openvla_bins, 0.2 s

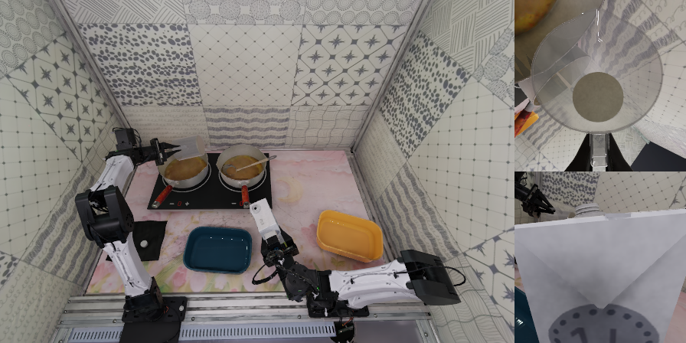R 44 188 707, -34 -72 61, 91 -42 1, 50. L -323 -92 911, 77 -23 59, -21 -97 -11, 13. Camera 890, 1 -63 -78

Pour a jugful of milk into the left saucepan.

128 128 128 128 128 128 17 128 129 129 128 127 128 0
